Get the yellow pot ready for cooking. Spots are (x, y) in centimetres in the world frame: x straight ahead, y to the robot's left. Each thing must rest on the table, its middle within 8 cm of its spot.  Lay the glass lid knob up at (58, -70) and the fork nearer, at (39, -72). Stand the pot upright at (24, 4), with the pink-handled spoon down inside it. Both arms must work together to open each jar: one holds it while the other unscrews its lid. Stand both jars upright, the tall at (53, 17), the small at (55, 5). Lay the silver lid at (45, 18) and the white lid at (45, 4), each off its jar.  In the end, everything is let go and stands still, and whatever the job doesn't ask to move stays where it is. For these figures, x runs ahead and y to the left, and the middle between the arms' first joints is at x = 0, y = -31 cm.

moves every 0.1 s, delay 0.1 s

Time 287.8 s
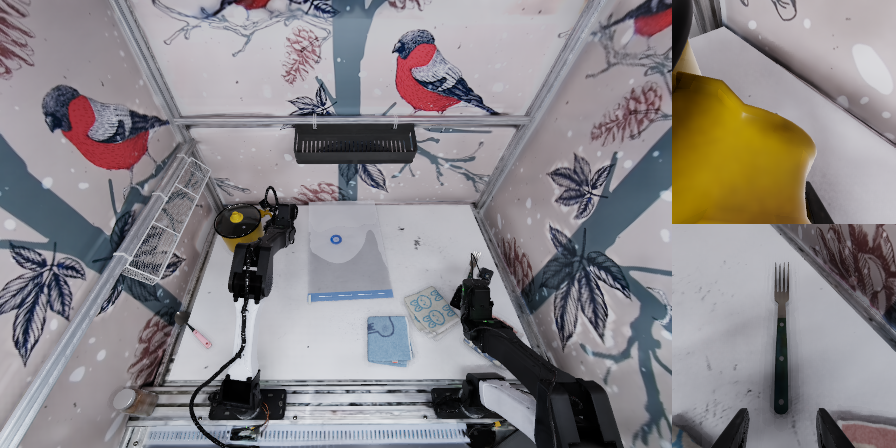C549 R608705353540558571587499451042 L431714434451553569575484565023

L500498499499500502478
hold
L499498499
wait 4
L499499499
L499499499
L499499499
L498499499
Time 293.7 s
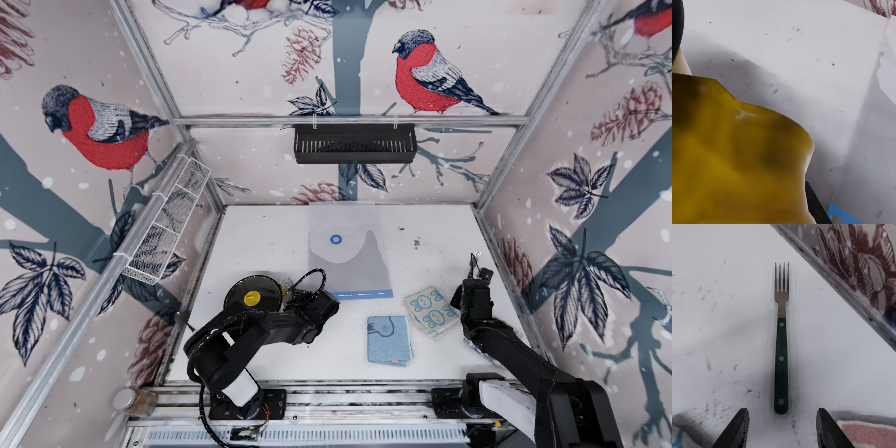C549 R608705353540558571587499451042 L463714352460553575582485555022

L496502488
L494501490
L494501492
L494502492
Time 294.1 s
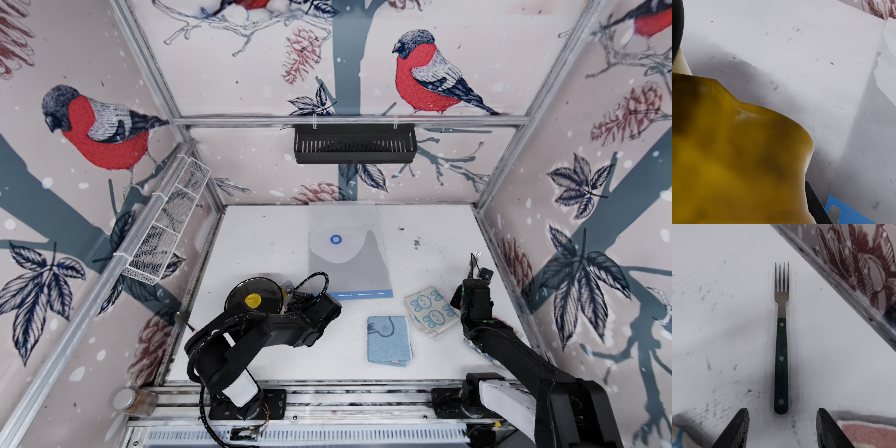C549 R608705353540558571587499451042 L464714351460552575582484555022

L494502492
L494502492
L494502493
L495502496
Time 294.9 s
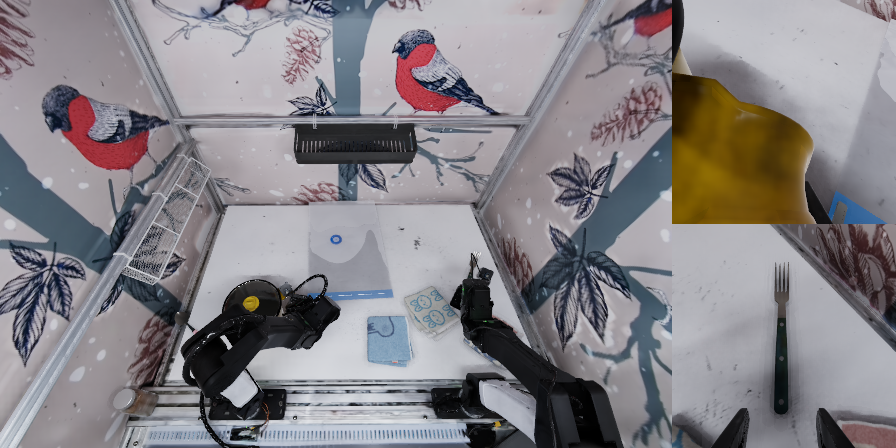C549 R608705353540558571587499451042 L463714349460552575582484555022

L499502499
L499502499
L499502499
hold
hold
L499502499
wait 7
R500501499499499500524 L500501499499501500518
R499502499499499500524 L500501499499501500518
R491501498498495501514 L499502498498500501515
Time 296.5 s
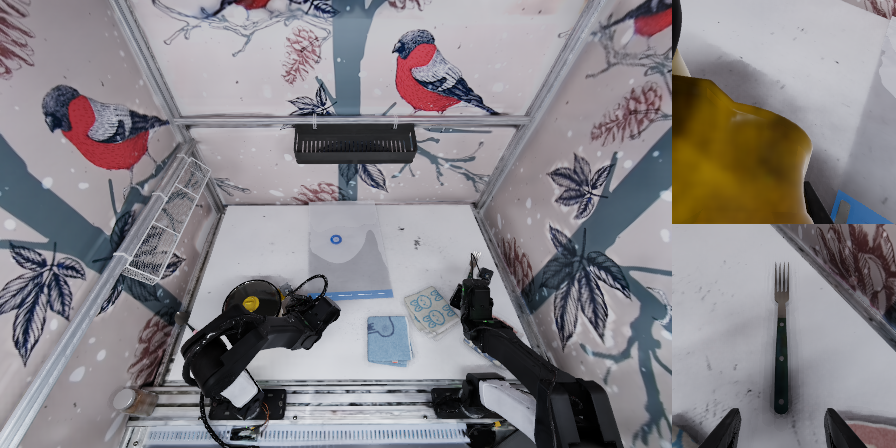C549 R608705353540559571587499452059 L462715349458552575583488554031

R483499497498491501500 L502500501501499497500
R464490496500481502500 L504497494500498498500
R447480497502472502500 L505494488499498499500
R429472496504462501500 L513487478497498497500
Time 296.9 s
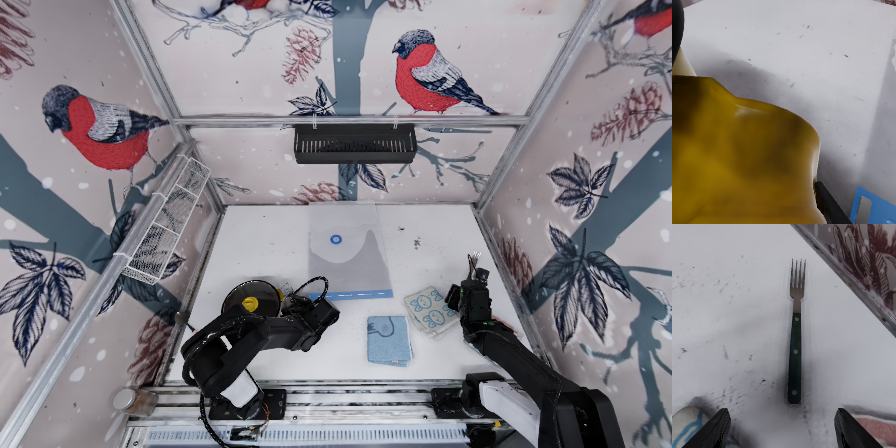C549 R602703352531559575592501461066 L461715347456552573584496554039

R420468495503457501500 L521481471497497494500
R415465495504454500500 L522469464491498489500
R414462495504454500500 L519460459485497485500
R413465493505455499500 L508449455476498481500
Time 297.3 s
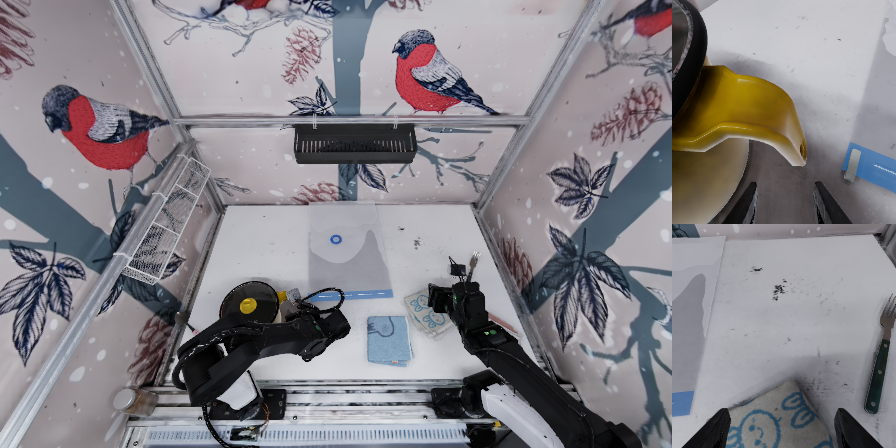C549 R577692352495554584600504503066 L465708337456556570587506549039

R413466491505456499500 L502445451467501479500
R412470490505459499500 L483452451465501479500
R412471490505462500500 L470461452466502480500
R410472489506466501500 L453477459471500483500
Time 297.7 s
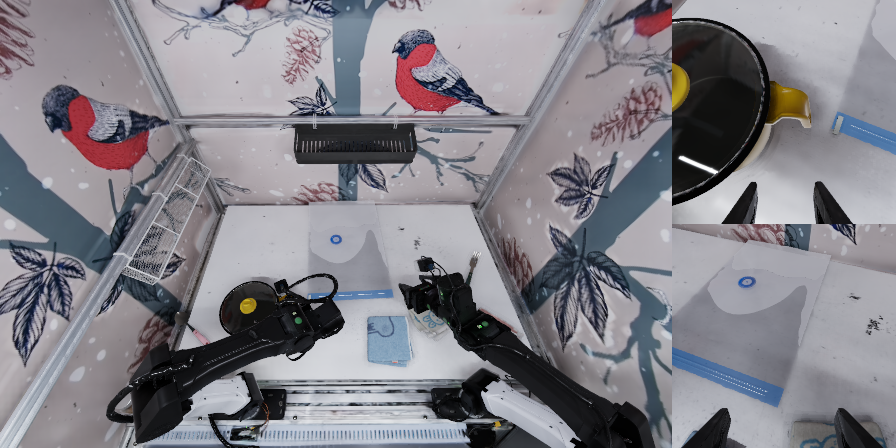C549 R550683349460552575589503545066 L463689326469577556589503546039

R410472490507469502500 L450484466477499483500
R410473489507473503500 L454491478485499483500
R410475490507477504500 L461493488491501484500
R410479488506481505500 L467496502499503487500
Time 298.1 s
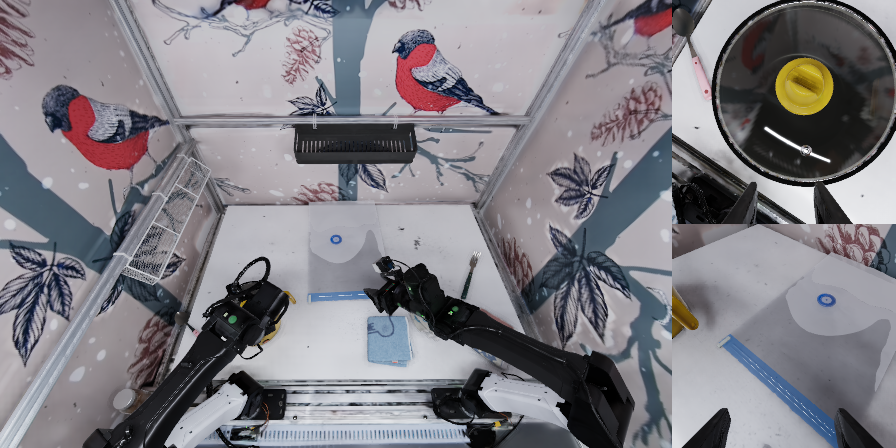C549 R522679345438552559570501572066 L439683314471590533583506555039

R410483487505483505500 L468498512505505489500
R411486486504486505500 L461502523511504494500
R412487487504488505500 L451503533517503498500
R413488487503489505500 L441509539521502503500
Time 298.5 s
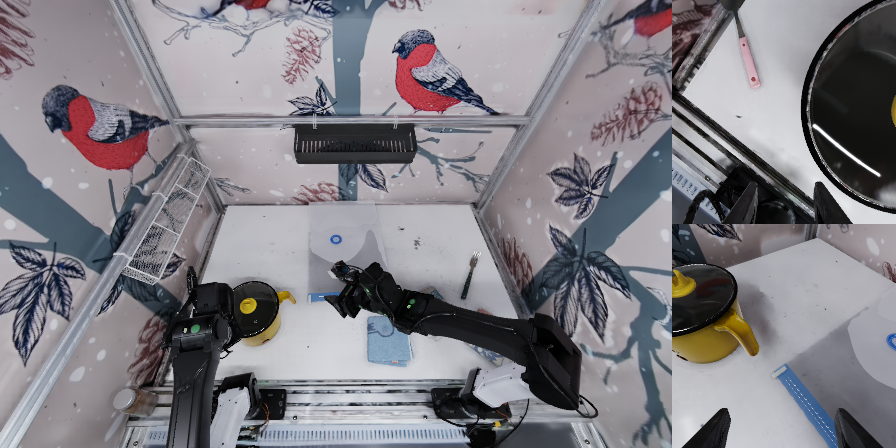C549 R492677339427551545553501585066 L422686307473594521576508564039

R413489488503490505500 L431513543524500508500
R418490489503491505500 L440524544524503510500
R423492489502491504500 L448529545524504511500
R438494490502493503500 L461525544524505511500
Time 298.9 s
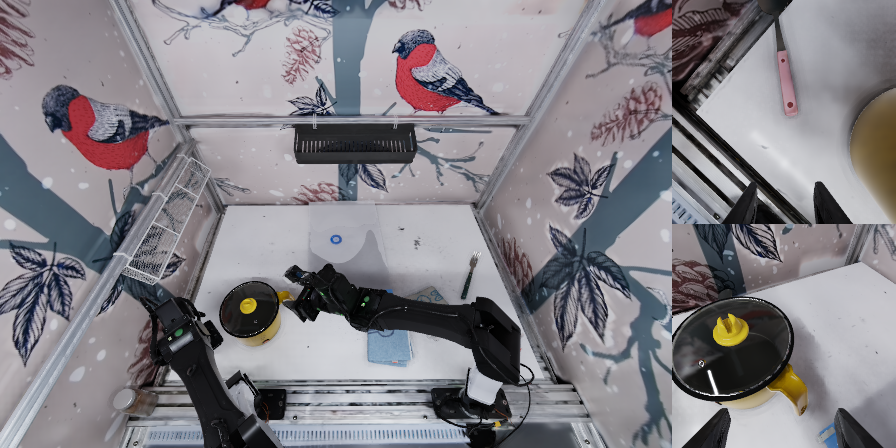C549 R464675335420547537542500591066 L406700306472594519571507570039

R449496491501494502500 L467518542523504511500
R465500492501495501500 L471504540523502511500
R475502493500496500500 L474496537521501510500
R487504494 L477486536520500509500
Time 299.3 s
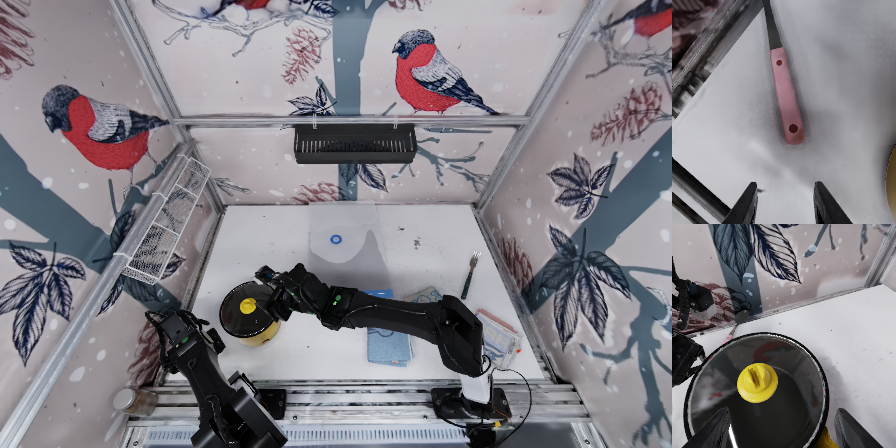C549 R449673334416544533537500593066 L403714307472593522574506567039

R492504495 L479482533519500507500
R495504495 L482480531518499506500
R495503495 L484481529518499505500
R495503495 L485482528517499505500
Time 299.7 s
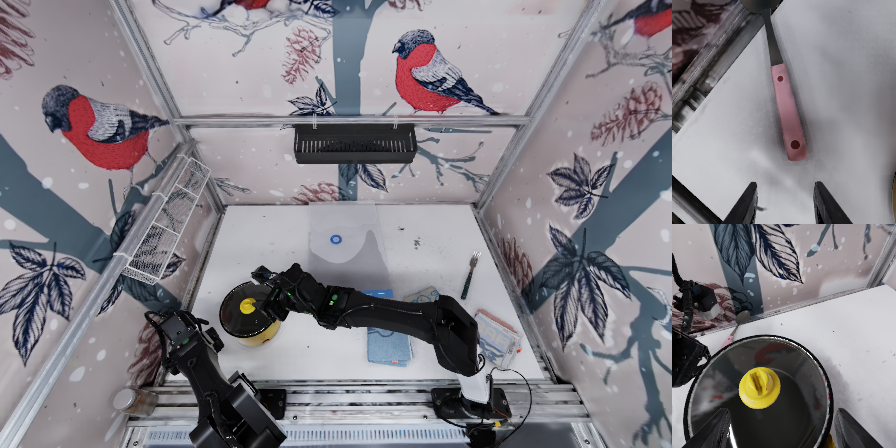C549 R447673334417544533537500593066 L401715309469592525575507566039

R495503495 L486482528517499504500
R495502495 L487483525515499504500
R496502497 L488485521513499504500
R498500498 L489487517510499504500
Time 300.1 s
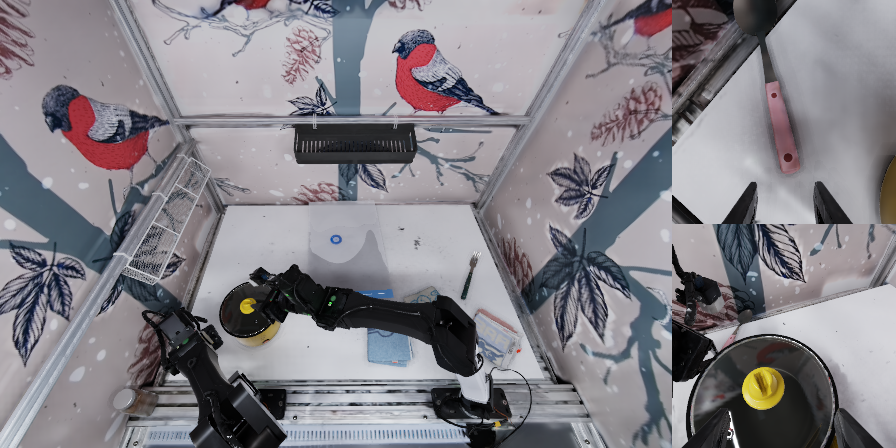C549 R446674333416545532536500593066 L400713312468589532575502566039

L490489512507499504500
L493491508504500503500
L495494505502500503500
L496496502
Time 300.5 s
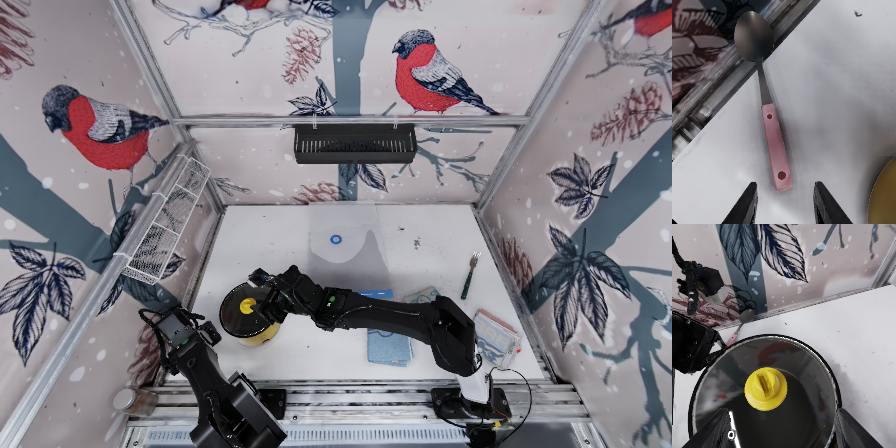C549 R446674332416545531535500594066 L398711316466586538574499567039

L498498501
hold
hold
hold
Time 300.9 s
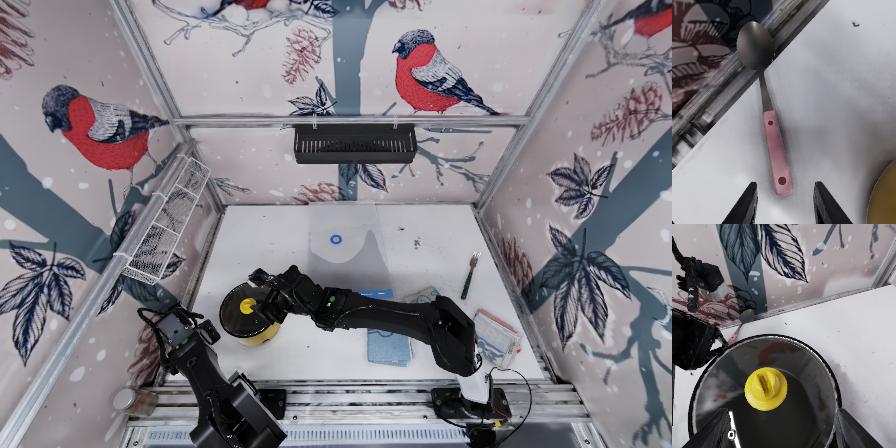C549 R445674332416545531535500594066 L397711316465585539574499567039

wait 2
R497499496501499501500 L493499501501501502507
R494499491 L485497505502502504507
R485507490501498501500 L485510507502503503505
R478515492500498501500 L487523508501503502500
R473524501 L494530507501504500500
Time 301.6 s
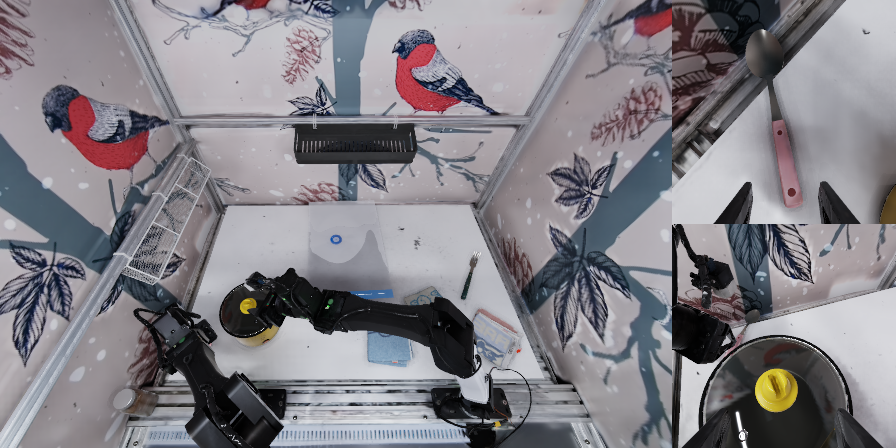C549 R443675329415544529533500594066 L393712317463585539574501568045

R472531508 L500533504500503499500
R476526510 L501525502
R480518509 L501518502501502500500
R486508507 L502511502
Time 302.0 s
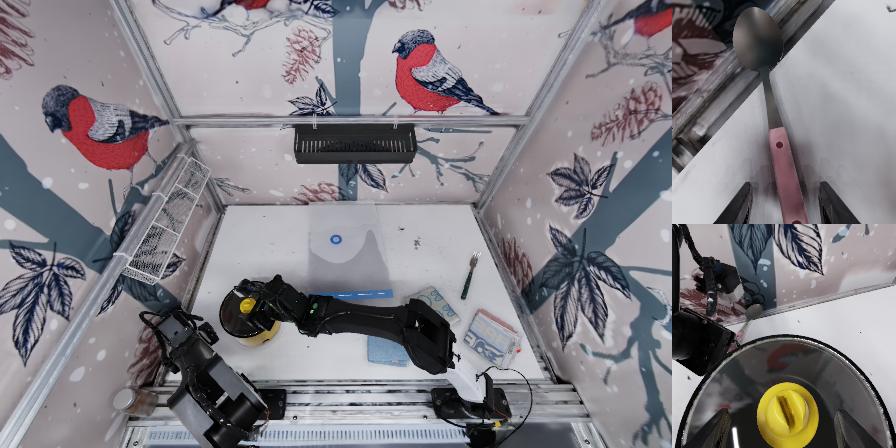C549 R435685330416547528532500595066 L392720318465586538574501567046

R488502506 L503508501
R492499505 L505507499
R495500504 L507508498
R498501503 L508509497499502498500
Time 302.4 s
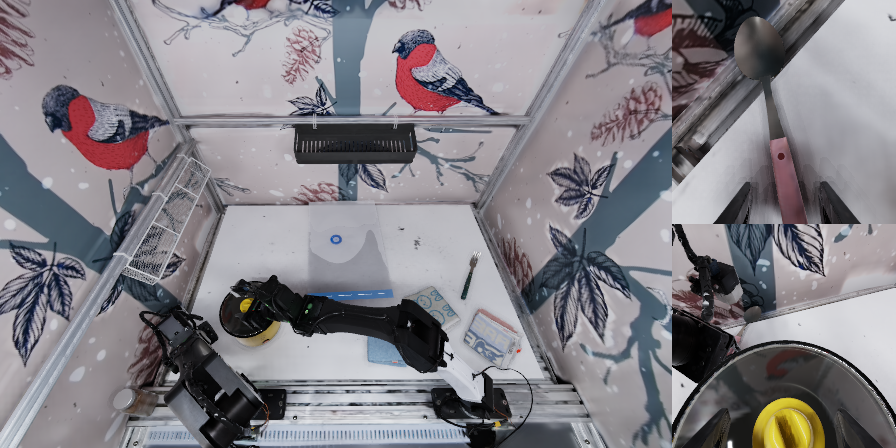C549 R432687331416545529532500595066 L391720319464585539574501567046

R498501503 L508509497499502497500
R498501502 L507508497499502497500
R499501502 L505505499
L503502499
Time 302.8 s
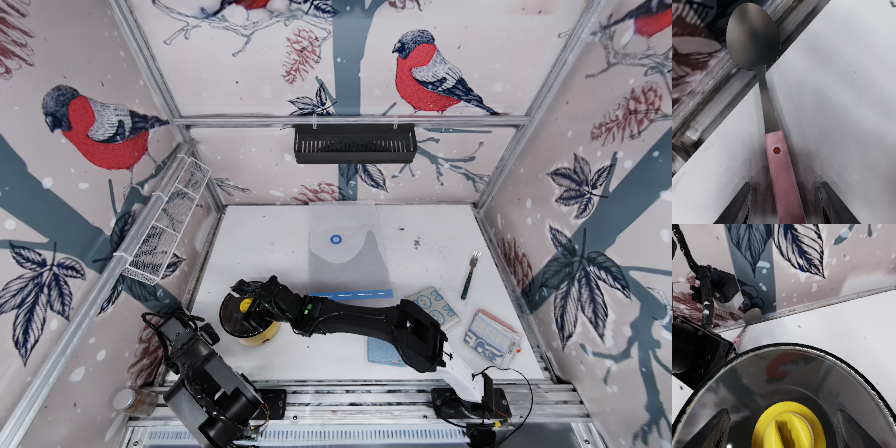C549 R432687331415544529532500595066 L393722318466585539575500566046

R500499502
R500498502
hold
hold
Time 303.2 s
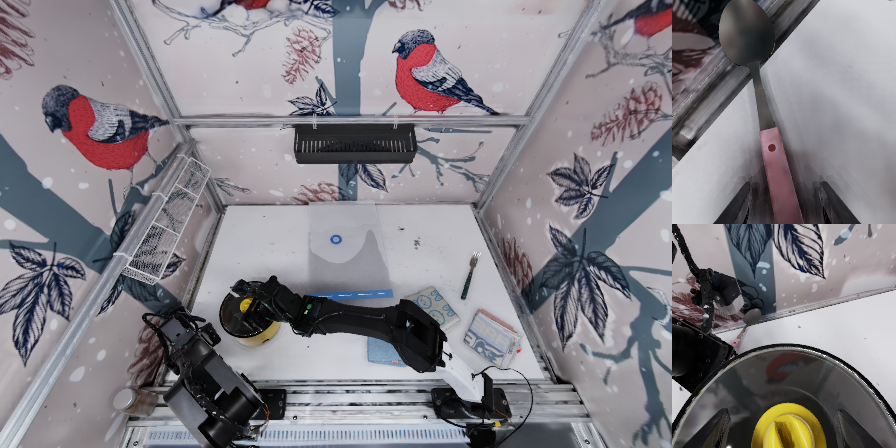C549 R431687332415544529532500595066 L393723318467586539576500565046

hold
hold
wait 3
R501501500500500499460 L500500500500500500460
R501501500500500499460 L500500500500500500460
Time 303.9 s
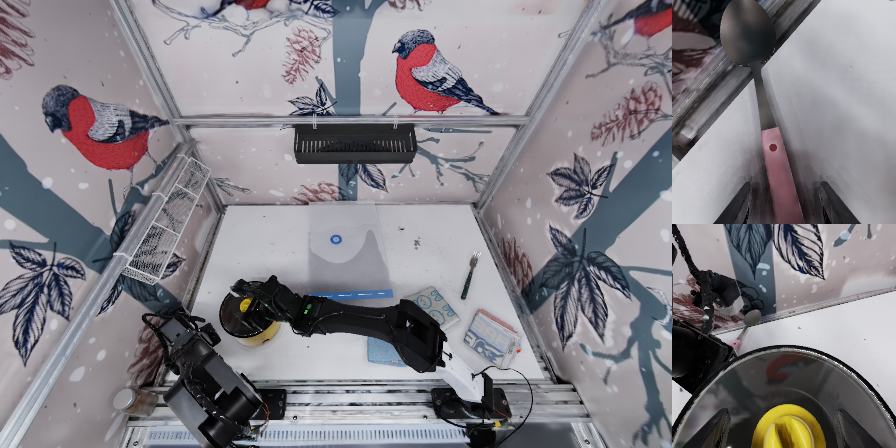C549 R431687332415544529532500595057 L393723318466586539576500565036

R501501500500500499460 L500500500500500500476
R501501499500499499473 L502502498499500499486
R501501498500499499474 L500501499500500500486
R501501499500499499474 L500501500500500500486
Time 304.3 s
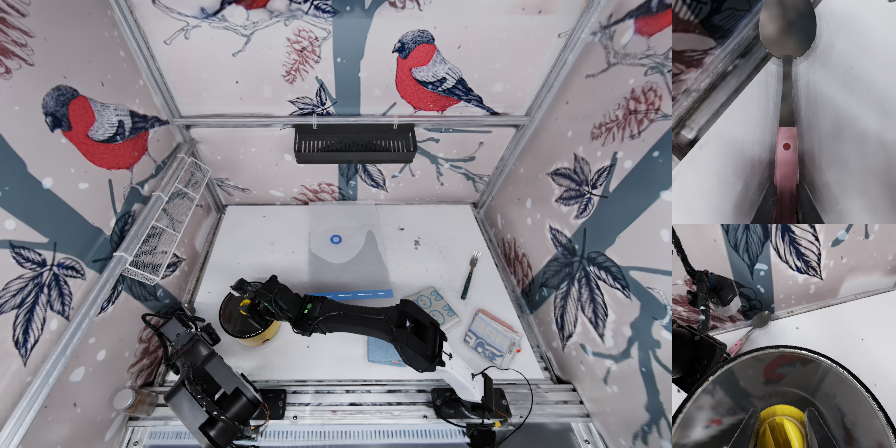C549 R431686332415544530533500594027 L393723318466586539576500565015

R501501499500499499474
R501502499
R500501499
R500501499
R500501499
R500502499
R500502499
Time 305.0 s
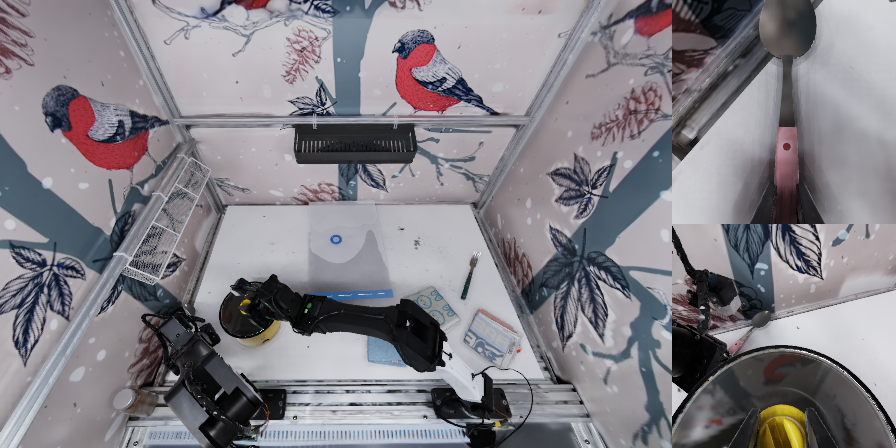C549 R431686332415544529532500595027 L393723318466586539576500565015

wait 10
R502497498499500498490
R504494498499500496490
R503477498499500497490
R502461499
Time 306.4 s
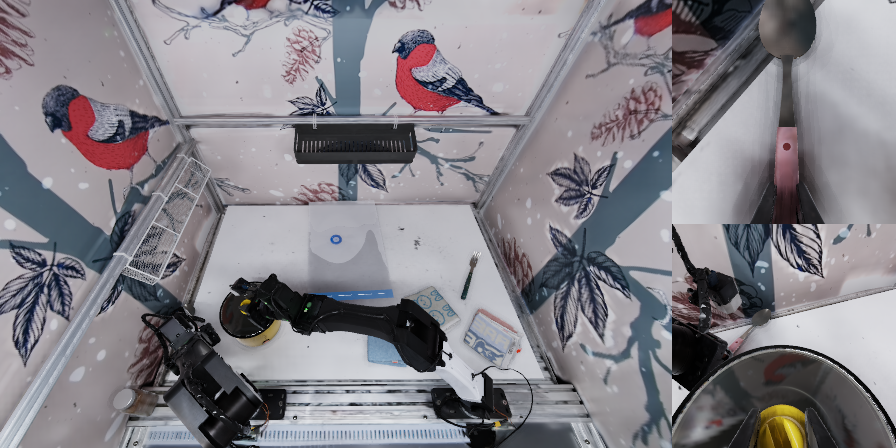C549 R432686332416546529532500595027 L393723318466585539576500565015

R500449499500501501490
R497439501502501506490
R499439505503502510490
R503444509504503511490
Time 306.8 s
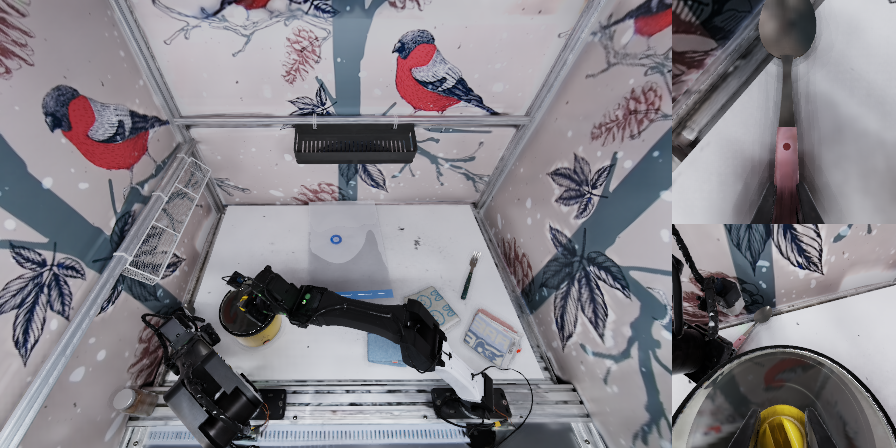C549 R432679332419551527532500595027 L393723318466585539576500565015

R521456520503507510490
R537457531504510510490
R557454544504515511490 L503502497498500499490
R565441555507518515490 L505505495497500497490
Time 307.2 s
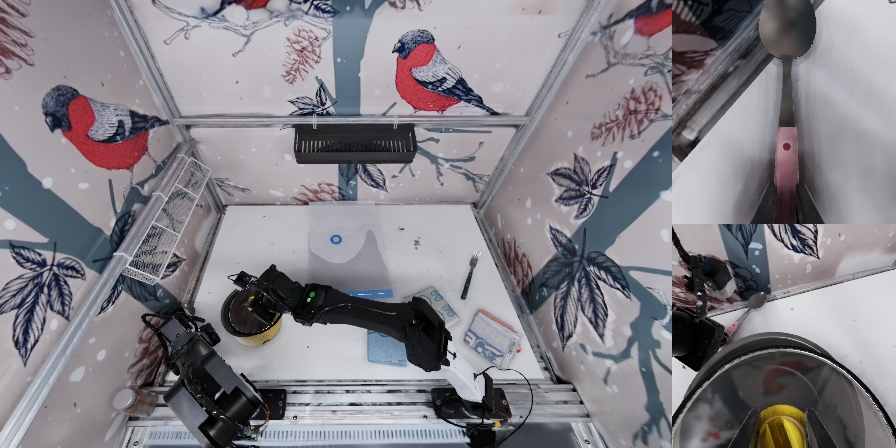C549 R440683334423557528534500594027 L393723318466585539576500565015

R570437561508520517490 L511499491496499496490
R569441562509521517490 L517494487494499494490
R566444558509520517490 L525476484493500494490
R565446555510519516490 L528459485493500494490
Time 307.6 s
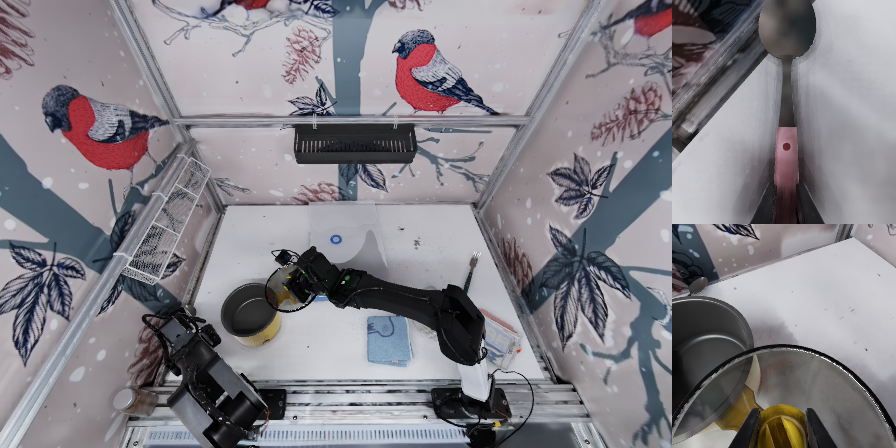C549 R461682349429558539548499588027 L394722317467586539576499565015

R565448551511519516490 L531438487493503495490
R566450550512519516490 L532426489492505495490
R567453549512519515490 L539422486489508493490
R568455549513519514490 L546423482485510491490
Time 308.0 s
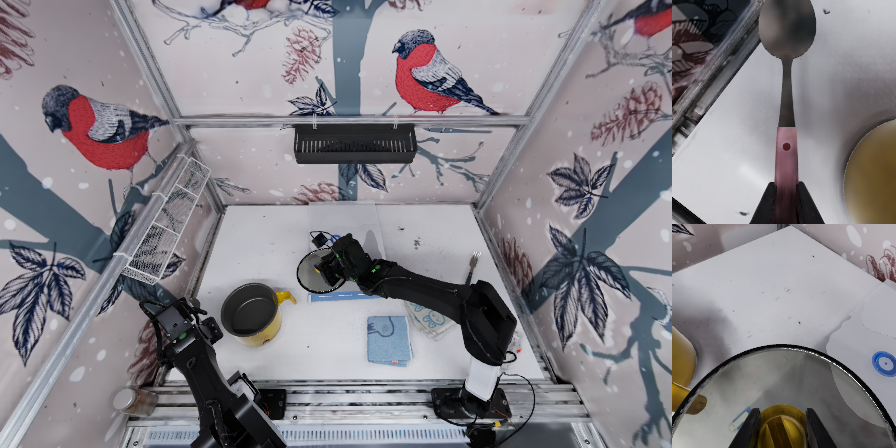C549 R487683366438558553565499576027 L404702317473589537580499560015

R569458548513519513490 L554429480482517491490
R570461547514519513490 L559435480479522492490
R569464545514519512490 L560458481477527493490
R569465543515518511490 L557475482476529494490
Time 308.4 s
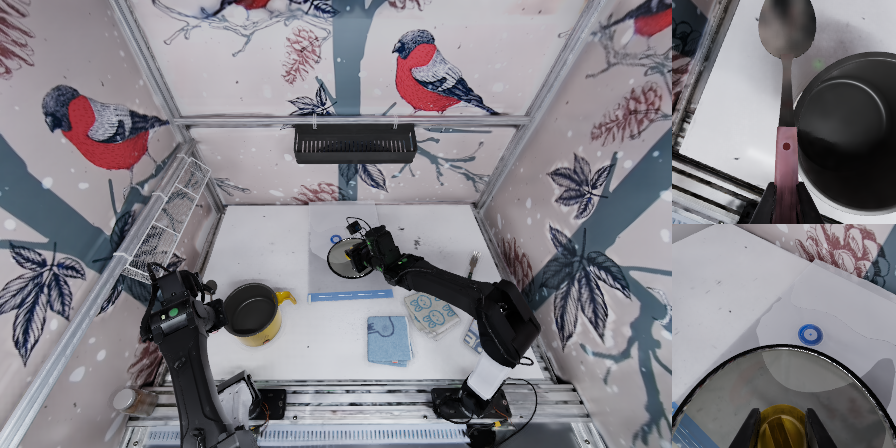C549 R512686381450557565579499561027 L420678318487594532593500538015

R569466542515517510490 L543504482476522495490
R569467541516517509490 L529520485478515497490
R570468541517517508490 L514531491482507499490
R570470540517517507490 L506537496486503501490
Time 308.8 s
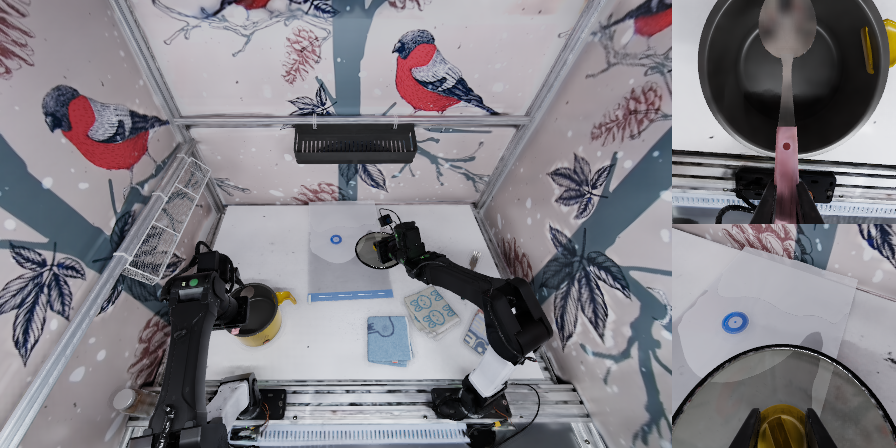C549 R537691393464557574590500544027 L435681316501600508599498510015

R570474540517517506490 L501534503490500502490
R571479541516517504490 L498530510495499502490
R571487542514517503490 L496519512499498502490
R572493541512518502490 L496512511501499503490
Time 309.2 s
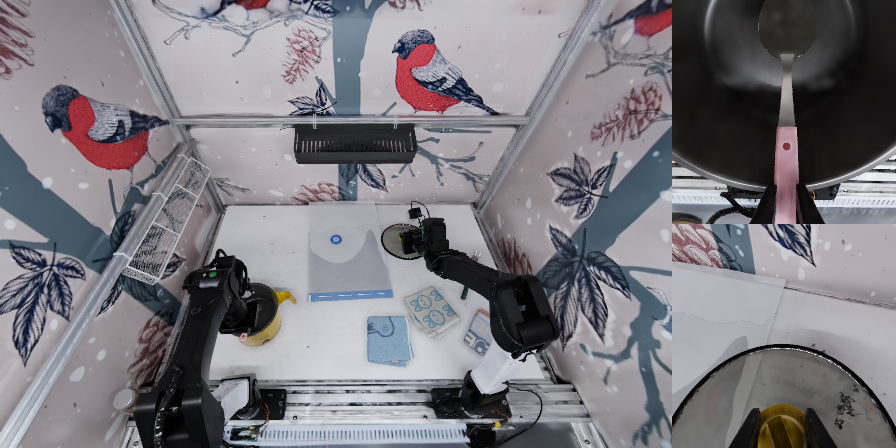C549 R562693403478554582597501525027 L436693315503600492600498508015

R572491542513518501490 L496503508503499503490
R573483546515518501490 L496500504502499503490
R573474550518518500490 L497498501
R574469551519518499490 L497497500
